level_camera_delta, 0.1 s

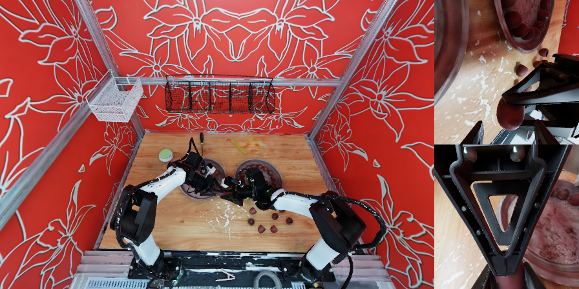R 35 764 370, -87 48 15, 18 1 98, 28. L 5 748 372, 76 64 -11, 63 -77 -10, 51. Camera 861, 0 75 66, 100 -1 0

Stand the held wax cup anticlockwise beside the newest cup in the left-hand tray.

R500500500500500500495 L511507504498502501490
